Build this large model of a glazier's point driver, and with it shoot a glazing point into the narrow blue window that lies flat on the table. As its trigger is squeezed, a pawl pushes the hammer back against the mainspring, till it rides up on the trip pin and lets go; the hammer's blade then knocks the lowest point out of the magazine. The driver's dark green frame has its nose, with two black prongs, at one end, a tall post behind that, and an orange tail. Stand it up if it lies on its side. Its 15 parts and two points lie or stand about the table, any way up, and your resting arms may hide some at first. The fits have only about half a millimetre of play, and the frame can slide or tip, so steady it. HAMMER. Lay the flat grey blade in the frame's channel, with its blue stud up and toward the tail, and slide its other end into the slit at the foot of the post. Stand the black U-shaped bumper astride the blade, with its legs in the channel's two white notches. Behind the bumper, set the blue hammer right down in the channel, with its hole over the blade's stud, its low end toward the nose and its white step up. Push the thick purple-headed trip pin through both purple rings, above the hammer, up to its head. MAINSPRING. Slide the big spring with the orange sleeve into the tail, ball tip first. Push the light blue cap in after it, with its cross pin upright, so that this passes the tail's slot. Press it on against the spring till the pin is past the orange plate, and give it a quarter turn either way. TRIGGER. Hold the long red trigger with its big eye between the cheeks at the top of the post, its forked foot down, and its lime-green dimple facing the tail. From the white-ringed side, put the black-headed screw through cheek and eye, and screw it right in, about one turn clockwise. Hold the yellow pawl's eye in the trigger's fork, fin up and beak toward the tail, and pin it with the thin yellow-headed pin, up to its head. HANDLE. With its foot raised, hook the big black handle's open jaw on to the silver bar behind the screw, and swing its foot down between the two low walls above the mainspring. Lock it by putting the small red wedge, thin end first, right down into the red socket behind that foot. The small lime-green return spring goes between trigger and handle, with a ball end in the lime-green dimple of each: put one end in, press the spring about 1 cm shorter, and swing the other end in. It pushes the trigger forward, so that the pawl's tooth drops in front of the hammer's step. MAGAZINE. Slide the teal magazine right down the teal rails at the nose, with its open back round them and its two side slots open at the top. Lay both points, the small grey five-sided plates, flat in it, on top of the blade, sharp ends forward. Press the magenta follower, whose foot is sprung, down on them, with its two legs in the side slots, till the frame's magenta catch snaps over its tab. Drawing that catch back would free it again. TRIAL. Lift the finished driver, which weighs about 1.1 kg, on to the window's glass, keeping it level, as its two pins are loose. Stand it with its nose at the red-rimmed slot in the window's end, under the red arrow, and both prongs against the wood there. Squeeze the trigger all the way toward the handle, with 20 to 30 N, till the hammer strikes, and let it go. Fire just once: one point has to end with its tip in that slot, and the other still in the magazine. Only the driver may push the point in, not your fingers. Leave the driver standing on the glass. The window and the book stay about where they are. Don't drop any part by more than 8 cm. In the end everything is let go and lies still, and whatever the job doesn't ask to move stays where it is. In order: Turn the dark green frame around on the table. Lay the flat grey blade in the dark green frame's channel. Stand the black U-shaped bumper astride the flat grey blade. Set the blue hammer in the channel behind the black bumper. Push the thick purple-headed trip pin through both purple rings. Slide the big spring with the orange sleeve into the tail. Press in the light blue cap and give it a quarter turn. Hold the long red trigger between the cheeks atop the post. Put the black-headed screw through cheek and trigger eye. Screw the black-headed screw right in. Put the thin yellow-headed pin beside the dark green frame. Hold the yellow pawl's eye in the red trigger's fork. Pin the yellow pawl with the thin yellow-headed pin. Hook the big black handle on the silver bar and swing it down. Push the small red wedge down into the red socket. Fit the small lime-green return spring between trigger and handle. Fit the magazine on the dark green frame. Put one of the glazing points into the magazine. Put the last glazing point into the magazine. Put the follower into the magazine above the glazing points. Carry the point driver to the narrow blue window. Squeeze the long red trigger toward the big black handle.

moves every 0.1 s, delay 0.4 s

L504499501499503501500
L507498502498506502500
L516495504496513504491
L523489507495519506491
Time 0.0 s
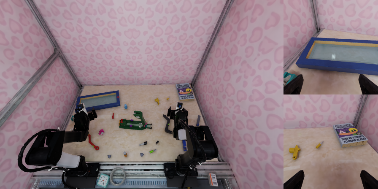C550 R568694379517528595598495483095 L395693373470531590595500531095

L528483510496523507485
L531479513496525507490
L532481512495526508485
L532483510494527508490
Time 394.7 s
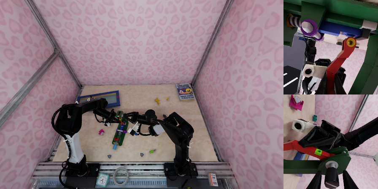C550 R470679353402498519497403477036 L463695350587540472520523595013

R500499499500500500495
R500499500500500500495
R500499500500500500494
R501499500500500500494
R500499500500500500494
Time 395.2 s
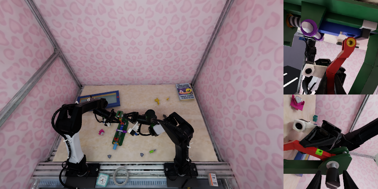C550 R470680353402499519497403477035 L463695350587540472520523595013

R500498500500500500494
R500498500500500501494
R500498500500500501494
R501500499500500500494
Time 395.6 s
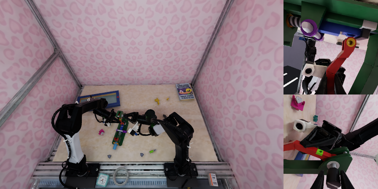C550 R470680353402499519496403477026 L463695350587540472520523595013

R501500499500500500494
R501500499500500500495
R501500499500500500507
hold
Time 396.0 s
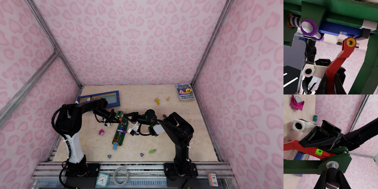C550 R470679353402499519497403477020 L463695350587540472520523595013

hold
hold
hold
R500500499478500505500
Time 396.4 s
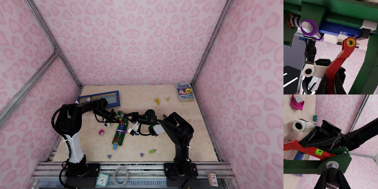C550 R470679353402499519497403477020 L463695350587540472520523595013

R499500499457500509500
R499500500439499513500
R499500500430499514500
R499500500426499515500
R498500500424499516500
R498500500422499516500
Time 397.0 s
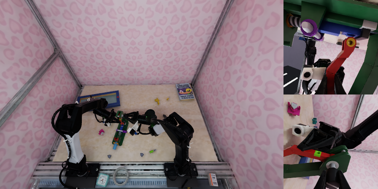C550 R470679353402499520503400505020 L463695350587540472520523595013

R498500501421499516500
R497500500421499516500
R497500501421499517500
R496500501421499517500
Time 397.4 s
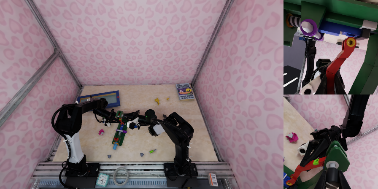C550 R470679353402499521516428568020 L464695350587540472520523595013

R496500501421499517500
R496500501421499516500
R496500501421498516500
R495500501422498516500
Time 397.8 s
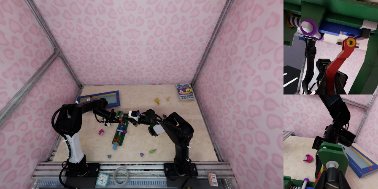C550 R470680353402500522522497598020 L464695350587540472520523595013

R495500501422498516500
R495500501422499516500
R495500501422499516500
R495500501422499516500
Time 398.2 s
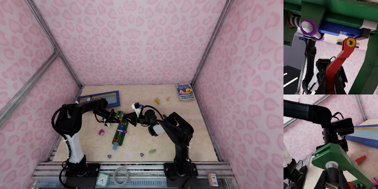C550 R470680353402501522517567572020 L464695350587540472520523595013

R495500501422498517500
R496500502443499512500
R496500502465499508500
R497500502483499504500
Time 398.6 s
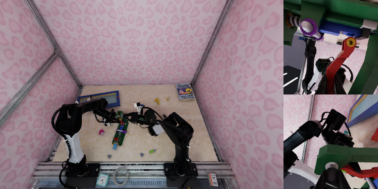C550 R469680353402502522503600507020 L464694350587540472520523595013

R497500501492499502500
R497500502497500501500
R497500502
R497500502
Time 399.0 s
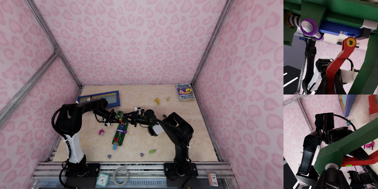C550 R469680353402502521494592461020 L464694350587540472520523595013

R497500501
R497500501
R498500501
R498500500
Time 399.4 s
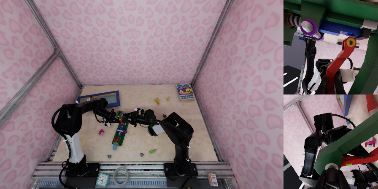C550 R469680353402502521493590458020 L464694350587540472520523595013

hold
hold
hold
R499500500501500500514
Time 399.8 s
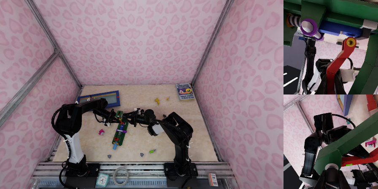C550 R468680353402502520493590458020 L463694350587540472520523595013

R499500500501500500510
hold
R503500502
R504500502
R503500502
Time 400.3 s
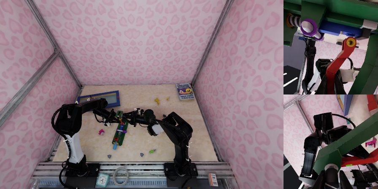C550 R468680353402502520493591458028 L463694350587540472520523595013

R503500501
R502500500
hold
hold
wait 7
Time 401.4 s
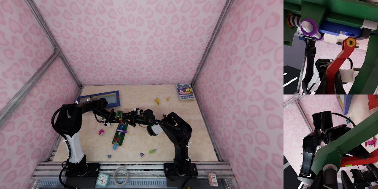C550 R467680352402502519494591459030 L463694350587540472520523595013

hold
R500499500522500496500
R500499500544500491500
R500499500563501487500
R500499499572501485500
R499499499577501484500
R499499499579501483500
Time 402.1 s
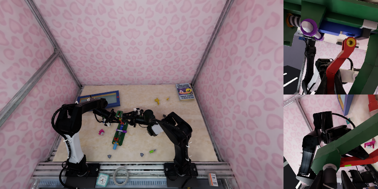C550 R467680352402502520496596472030 L463694350587540472520523595013

R499499499581501483500
R499499499581501483500
R499499499581501483500
R499499499581501483500
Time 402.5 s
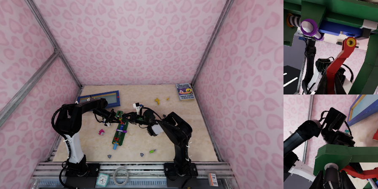C550 R467680353402501521510591541030 L463694350587540472520523595013

R499500499581501483500
R499500499581501483500
R499500499580501483500
R499501499579501482500
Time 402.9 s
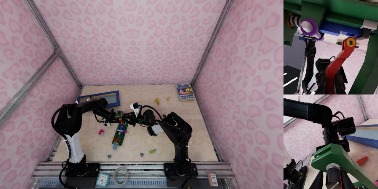C550 R468680353402500522520533592030 L463694350587540472520523595013

R499501499579501482500
R499502499579501482500
R499502499579501482500
R499502499578501482500
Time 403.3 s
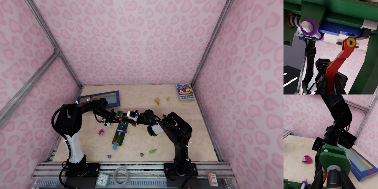C550 R468679353402498521520455587030 L463694350587540472520523595013

R499501499578501483500
R499502499578501483500
R499502499556501487500
R499502499534500492500
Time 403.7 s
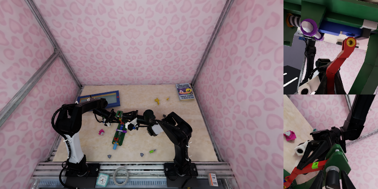C550 R467679353402498520508404528030 L463694350587540472520523595013

R499502499516500495500
R499502499506500497500
R499502499
R499502499
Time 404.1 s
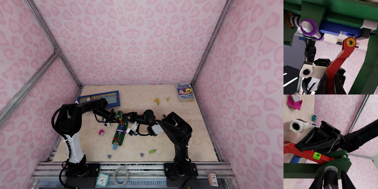C550 R467679353402498519496406467030 L463694350587540472520523595013

R499502499
R499501499
hold
hold
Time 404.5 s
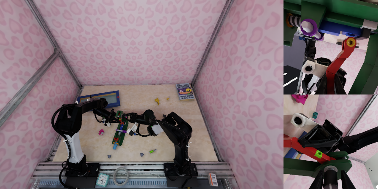C550 R467679353402498519494409460030 L463694350587540472520523595013

hold
hold
hold
hold
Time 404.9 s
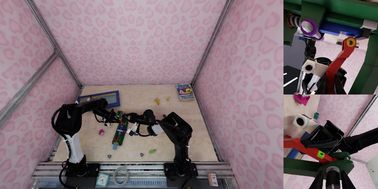C550 R468680353402499519493408461030 L463694350587540472520523595013

R499499500500499501495
R499499500500499501495
R499499500500499501494
R499499500501499501494
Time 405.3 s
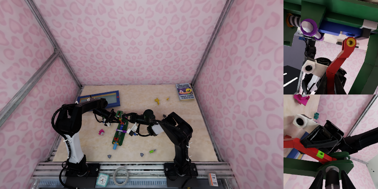C550 R468680353402499519493408462030 L463694350587540472520523595013

R499499500501499500494
R499499500501500500494
R499499500501500500494
R499499501501500500495
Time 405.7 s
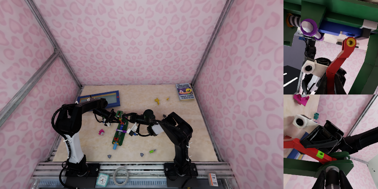C550 R468680353402499519493408463023 L463694350587540472520523595013

R500499501501500500495
R500499501501500500507
hold
hold
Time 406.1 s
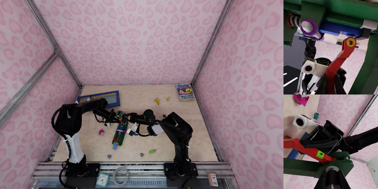C550 R468680353402499519493408463020 L463694350587540472520523595013

hold
R499499501479500505500
R499499501456499510500
R498499501437499514500
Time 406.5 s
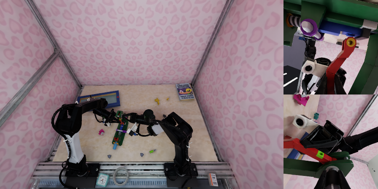C550 R468680353402499519493408462020 L463694350587540472520523595013

R498500501427499516500
R498500501422499517500
R498500501419499517500
R499501502417499517500
R499502502417499517500
